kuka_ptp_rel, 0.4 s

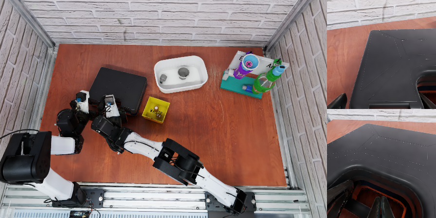R joints 63 145 105 5 45 28, 390 194 54, 89 19 -42, 20 -98 -4, 0. L joints 5 106 24 60 16 8, 412 290 60, 91 -21 -35, -23 -97 -2, 88. Camera 67 -30 911, 34 0 -94, 2 -100 1

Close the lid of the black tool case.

R: PTP_REL {A1 1.28, A2 -4.02, A3 1.52, A4 -7.04, A5 1.12, A6 1.78}
R: GRIP(0.1)
L: PTP_REL {A1 -0.18, A2 -10.10, A3 1.10, A4 -12.66, A5 -0.47, A6 -0.13}
L: GRIP(88.6)
